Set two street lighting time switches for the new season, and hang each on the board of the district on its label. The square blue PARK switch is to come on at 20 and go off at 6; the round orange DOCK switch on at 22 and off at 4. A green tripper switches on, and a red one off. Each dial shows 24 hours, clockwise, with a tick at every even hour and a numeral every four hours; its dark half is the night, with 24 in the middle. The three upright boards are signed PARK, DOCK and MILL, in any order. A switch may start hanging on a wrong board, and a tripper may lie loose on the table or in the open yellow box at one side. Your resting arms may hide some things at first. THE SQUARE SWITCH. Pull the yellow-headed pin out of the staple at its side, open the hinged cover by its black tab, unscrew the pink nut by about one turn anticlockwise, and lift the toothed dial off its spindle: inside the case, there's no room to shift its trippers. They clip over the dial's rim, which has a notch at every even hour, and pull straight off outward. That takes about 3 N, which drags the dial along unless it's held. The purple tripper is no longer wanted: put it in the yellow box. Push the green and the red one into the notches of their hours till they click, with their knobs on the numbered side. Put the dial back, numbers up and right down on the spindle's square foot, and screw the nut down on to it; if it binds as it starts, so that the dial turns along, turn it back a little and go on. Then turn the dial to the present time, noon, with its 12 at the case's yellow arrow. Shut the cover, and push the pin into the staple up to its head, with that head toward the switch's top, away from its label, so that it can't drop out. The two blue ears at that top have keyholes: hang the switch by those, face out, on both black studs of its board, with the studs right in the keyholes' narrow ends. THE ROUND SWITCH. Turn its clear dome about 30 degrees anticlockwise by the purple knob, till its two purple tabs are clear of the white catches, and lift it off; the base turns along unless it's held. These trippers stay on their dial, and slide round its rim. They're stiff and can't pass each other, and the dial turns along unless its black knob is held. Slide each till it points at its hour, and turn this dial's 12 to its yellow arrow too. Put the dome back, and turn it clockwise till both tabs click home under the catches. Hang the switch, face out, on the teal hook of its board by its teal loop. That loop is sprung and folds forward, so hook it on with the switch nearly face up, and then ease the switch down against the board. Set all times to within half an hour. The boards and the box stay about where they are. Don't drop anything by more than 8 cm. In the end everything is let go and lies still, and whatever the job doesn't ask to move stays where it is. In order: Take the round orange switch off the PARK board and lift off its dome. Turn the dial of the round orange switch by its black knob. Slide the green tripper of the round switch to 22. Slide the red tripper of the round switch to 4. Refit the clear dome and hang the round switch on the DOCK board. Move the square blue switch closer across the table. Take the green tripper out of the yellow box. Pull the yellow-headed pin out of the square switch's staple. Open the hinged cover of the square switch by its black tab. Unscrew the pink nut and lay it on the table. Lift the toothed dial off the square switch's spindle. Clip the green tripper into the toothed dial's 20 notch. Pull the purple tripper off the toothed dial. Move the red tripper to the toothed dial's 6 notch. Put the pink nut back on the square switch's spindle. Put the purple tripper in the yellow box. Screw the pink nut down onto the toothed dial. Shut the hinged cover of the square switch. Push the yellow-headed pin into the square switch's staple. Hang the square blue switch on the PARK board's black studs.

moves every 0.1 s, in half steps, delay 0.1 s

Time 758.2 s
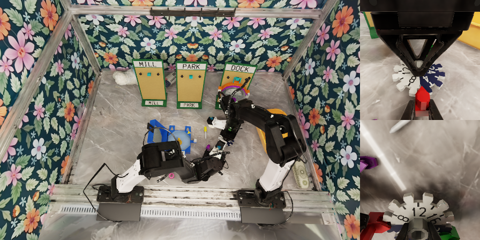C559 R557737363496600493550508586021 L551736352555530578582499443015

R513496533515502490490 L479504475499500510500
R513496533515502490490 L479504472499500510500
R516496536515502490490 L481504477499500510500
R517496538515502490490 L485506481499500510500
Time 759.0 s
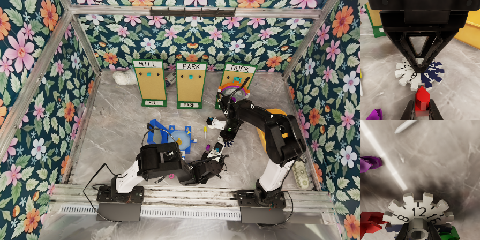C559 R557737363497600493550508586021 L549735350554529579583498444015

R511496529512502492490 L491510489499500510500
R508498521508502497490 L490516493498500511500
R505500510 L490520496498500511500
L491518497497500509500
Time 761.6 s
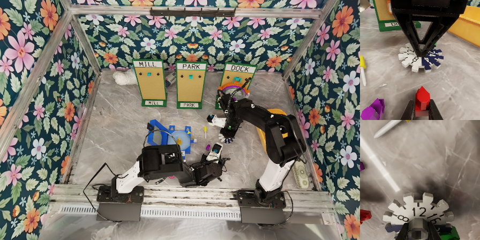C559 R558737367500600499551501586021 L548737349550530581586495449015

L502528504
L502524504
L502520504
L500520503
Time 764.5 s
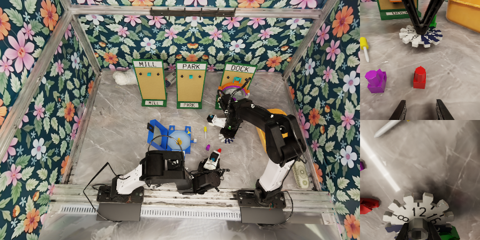C559 R558737367500600499551501586021 L544742342549531582586497450032

L496484496506504508500
L494488497505502507500
L493490499503502506500
L493488499
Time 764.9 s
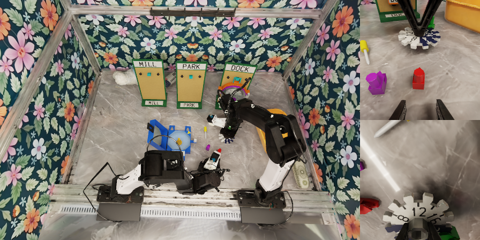C559 R558737367500600499551501586021 L544741341549531581586499449032

L494488497
L496488499
L497494500
hold
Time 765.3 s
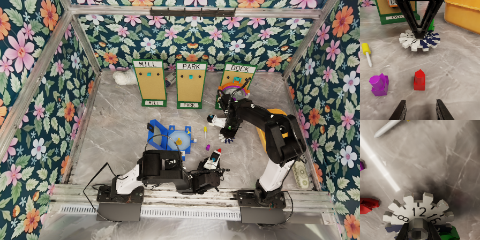C559 R558737367500600499551501586021 L544740341549531581585500448032

hold
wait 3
L508506512496502502500
L511510524493504505500
L515512528492506503500
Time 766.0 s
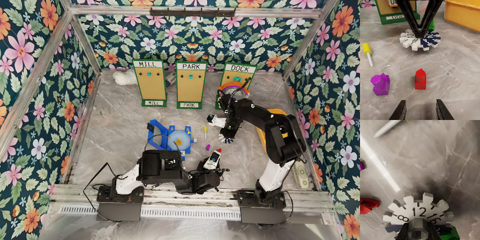C559 R558737367500600499551501586021 L543740341549532581585502447032

L521508530493506502500
L524504527494506500500
L526506522494506500500
L522508518494506500500
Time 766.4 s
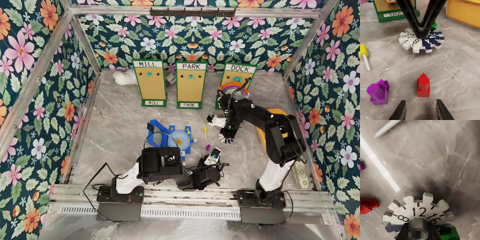C559 R558737367500600499551501586021 L545741345550535579584502446032

L519508518496504502500
L518510519
L519510520
L516512518
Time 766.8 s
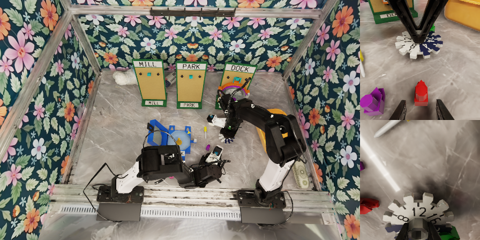C559 R558737367500600499551501586021 L547740347551536578584501445032

L510516512
L506520508
L505520507
L505520507
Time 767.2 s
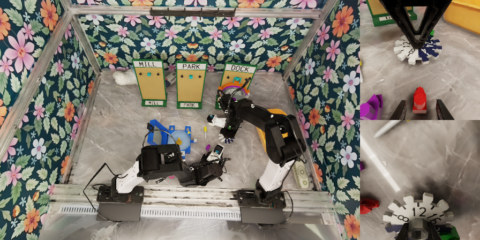C559 R558737367500600499551501586021 L548740348551535578584501445032

L505520507
L505518507
L504510504
L503502503
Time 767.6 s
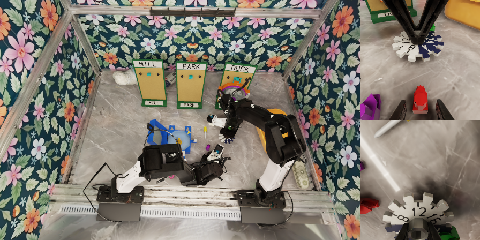C559 R558737367500600499551501586021 L548742349551537578583502445032

hold
hold
hold
L500500500501500499481
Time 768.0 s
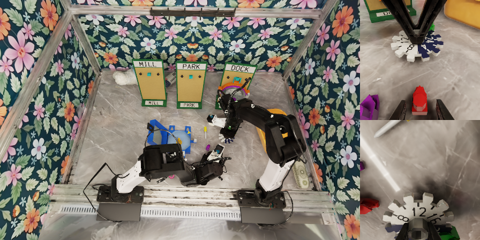C559 R558737367500600499551501586021 L548742349551537578583501444032

L500500500501500499481
L500500500500500497489
hold
hold
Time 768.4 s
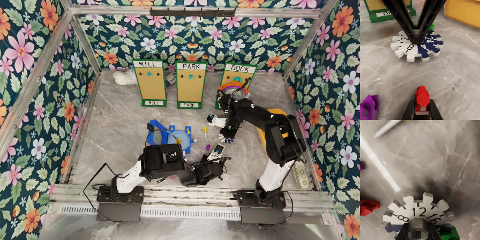C559 R558737367500600499551501586021 L548742349551537578583502444015

hold
hold
hold
hold
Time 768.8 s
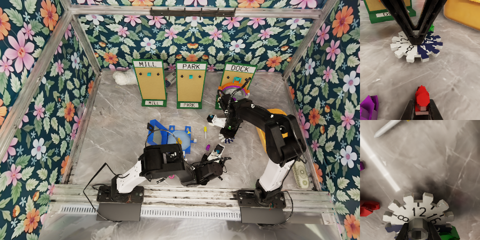C559 R558737367500600499551501586021 L549742349552536578583501444015

hold
L497490500
L497480500501498501500
L499470501506492497500
L499458501510488495500
L500458500510488495500
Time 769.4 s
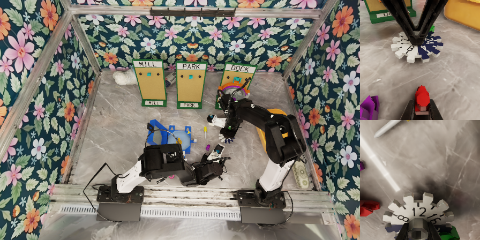C559 R558737367500600499551501586021 L548742349551536578584501445015

L501460501508490494500
L507464498505494494500
L510466495504498493500
L511466494503498494500
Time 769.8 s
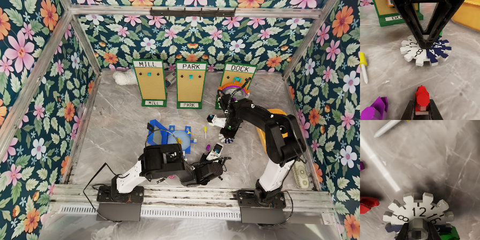C559 R558737367500600499551501586021 L547741350547534581586503449015

L511466494503498494500
L511468494503500494500
L507478498
L500494500
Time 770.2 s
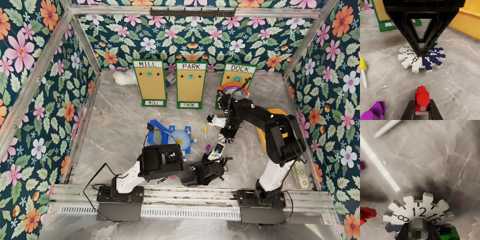C559 R558737367500600499551501586021 L548737350548532582586501449015

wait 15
L502504504500498503500
L505506510
L508508515500496500500
L512506517
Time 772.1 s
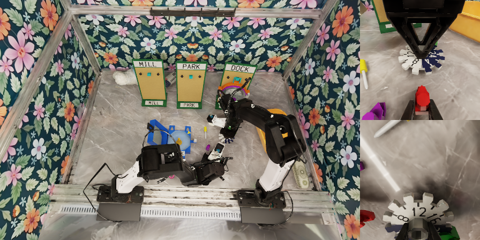C559 R558737367500600499551501586021 L548736350548531582586501449015

L509508514
L505510513
L502508510
L503508508
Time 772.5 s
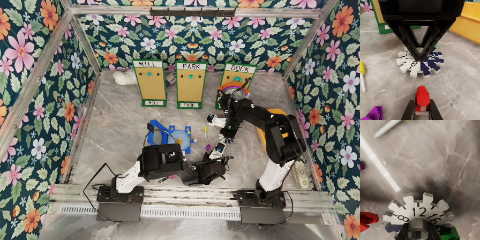C559 R558737367500600499551501586021 L549736350548531582586501450015

L503508508
L503508508
L502506507
L502502504
hold
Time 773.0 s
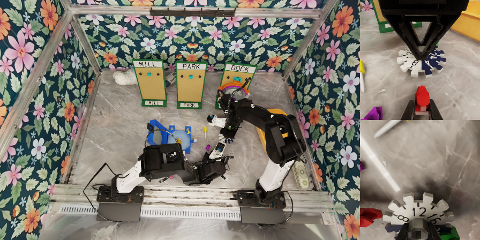C559 R558737367500600499551501586021 L549738351547531582587501450015

hold
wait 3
L503500506500498500500
L506498508
L508498512500496500500
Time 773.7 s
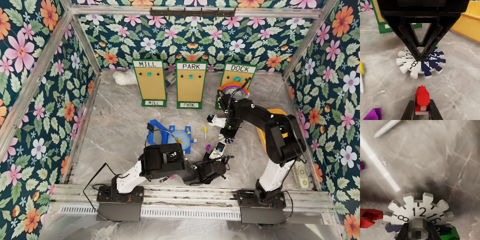C559 R558737367500600499551501586021 L550737352547531583587501450015

L505500513
L503502514
L502502513
L502500513
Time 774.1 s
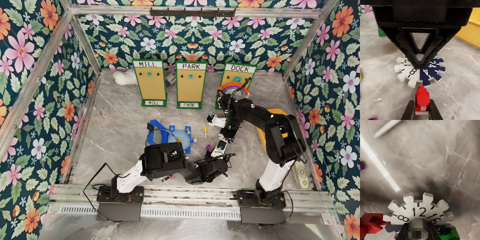C559 R558737367500600499551501586021 L552736354546530583588499452015

L503498511
L505496510
L507494510
L506494508
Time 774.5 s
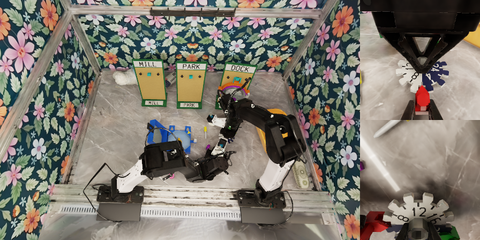C559 R558737367500600499551501586021 L552736356545531584588500452015

L503494506
L503494503
L503494503
L503494503
L503494503
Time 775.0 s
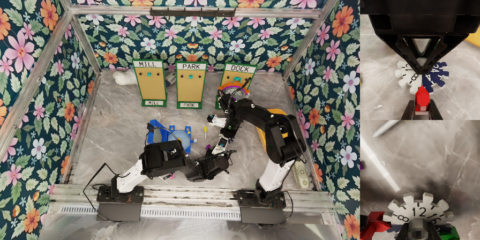C559 R558737367500600499551500586021 L552736356545532583588501452015

L503494503
L501494501
L501494501
L501494501
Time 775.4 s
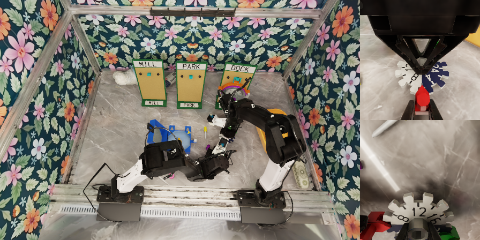C559 R559737367500600499551500586021 L553736356545532583588501452015

L501494501
L501496501
L500494500
L500494500
L500496500
L500496500
L500496500
L500496500
L500496500
L500496500
L499496501
L499496501
L500496500
L500496500
L500496500
L500496500
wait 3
R495504490496498502490 L500492508501498499500
R491506481493496502490 L499488516501496496500
R488508472489496503490 L501484523503494494500
R486512462485496505490 L501480528501492493500
R483514454482494505490 L503478532503492491500
R482516445477494504490 L504476534504492490500
R487516444479494502490 L505476530504492490500
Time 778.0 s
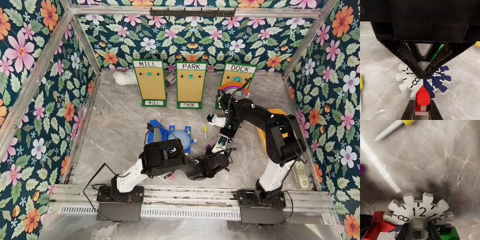C559 R558737368499600500551501586021 L552736358544532584588501453015

R487516444476494502490 L507476528504492490500
R486516441476494502490 L507476525504494490500
R488516440476494502490 L507476525504494490500
R488516440476494502490 L507476525504494490500
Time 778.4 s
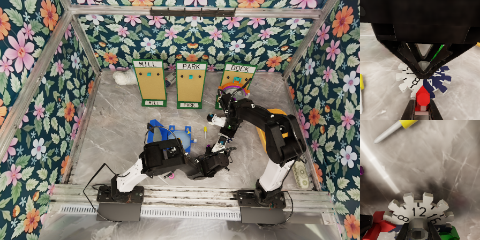C559 R558737368498600501551500586021 L552736359544532584588502453015

R488516440476494502490 L507476525502494489500
R494514451479494499490 L509480517503496491500
R497510459483496498490 L509486511501498493500
R500508465486498498490 L509488505501498493500
R500508465486498498490 L509488505501498493500
R503508470487498496490 L510492501501500496500
R503506476490498496490 L510494498
R506504481493498496490 L508496494
R508502486494500495490 L510500490500502497500
R511500491497500494490 L509502487
R511500491497500494490 L509502487
R510500493497500494490 L508502488
R510500493497500494490 L508502491
R510500493497500494490 L507502493
R510500493497500494490 L507502493
R510500493497500494490 L507502493
R510502493497500494490 L505502494
R508502494 L504504496
R506502497 L503504500
R504502498 L501502501
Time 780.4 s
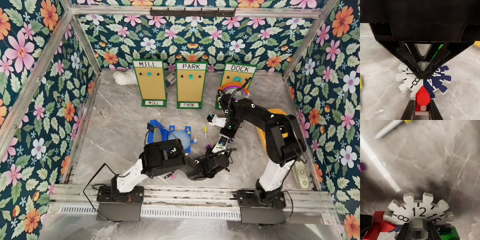C559 R558737367500600499551501586021 L553736358545532584588501452015

hold
hold
hold
hold
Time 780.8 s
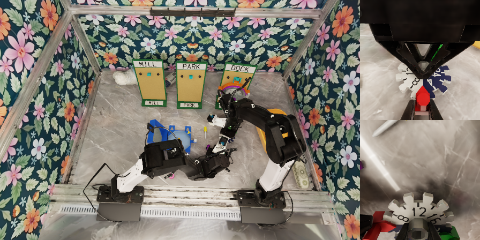C559 R559737367501600499551500586021 L553736358545531584588501452015

hold
hold
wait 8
L499502499500500503521
L500502500500500503521
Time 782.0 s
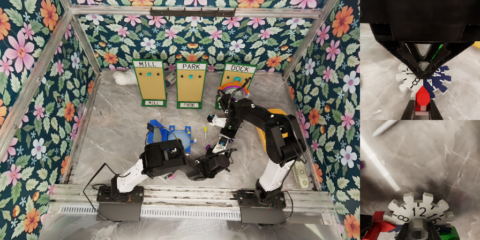C559 R559737367501600499551500586021 L553736358544531584588500453019

L500506497499504504513
R497496506 L498512496497506506500
R497496506 L500514494497506506500
R497496506 L500514492497506506500
R497496506 L491514475497506506500
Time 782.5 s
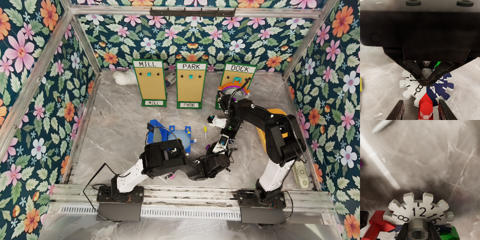C559 R559737366501600498551501586021 L553734358544529585589499454036

R497496506 L479514458497506506500
R497496506 L472508444497508506500
R497496506 L476492437500510500500
R497496506 L468472452488494492500
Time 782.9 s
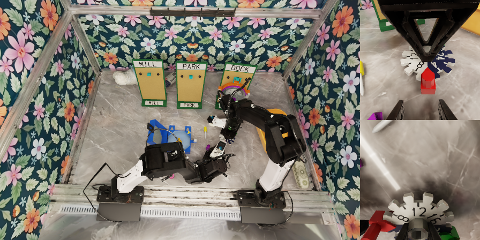C559 R559737366501600498551501586021 L549740352545534582587505450036

R497496506 L456466465477480487500
R489468506501506501490 L451468479470472488500
R482440502501512501490 L443482482470470494500
R474418498500518500490 L440502482472470501500
